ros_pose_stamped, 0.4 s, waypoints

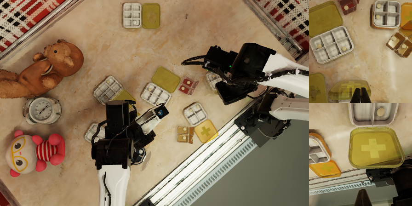R 124 -222 114, -28 8 -96, -30 -95 1, 0. L 231 32 116, -7 -48 -88, -99 10 3, 0. Camera 218 17 862, 7 -5 -100, -65 -76 0
right_pose: {position: {x: 0.1238, y: -0.2217, z: 0.1136}, orientation: {x: -0.978, y: 0.152, z: 0.145, w: 0.017}}
right_gripper: {position: 0.0000}
left_pose: {position: {x: 0.2315, y: 0.0323, z: 0.1162}, orientation: {x: 0.652, y: -0.716, z: 0.158, w: 0.192}}
left_gripper: {position: 0.0000}

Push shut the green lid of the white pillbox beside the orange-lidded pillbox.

right_pose: {position: {x: 0.0998, y: -0.2272, z: 0.0697}, orientation: {x: -0.961, y: 0.269, z: 0.060, w: 0.009}}
left_pose: {position: {x: 0.2388, y: 0.0033, z: 0.0801}, orientation: {x: 0.730, y: -0.669, z: 0.085, w: 0.110}}
